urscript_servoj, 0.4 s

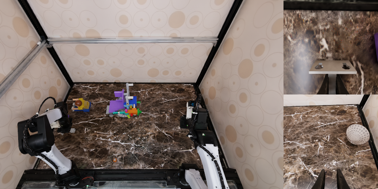R joints -3 49 46 -38 0 -1, 278 -320 210, 76 -3 -65, -4 -100 0, 21. L joints 19 104 59 -42 -15 -72, 285 452 18, -1 26 -97, 100 3 0, 11. Camera -109 -58 888, 64 -1 -77, 0 -100 1
servoj([-0.0509, 0.8501, 0.7979, -0.6568, -0.0055, -0.0102]) # right
rq_move(198) # right
servoj([0.3267, 1.8089, 1.0366, -0.7244, -0.2581, -1.2541]) # left
rq_move(224) # left

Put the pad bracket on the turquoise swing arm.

rq_move(201) # right
servoj([0.3104, 1.7639, 1.0978, -0.8290, -0.2505, -1.2418]) # left
rq_move(239) # left
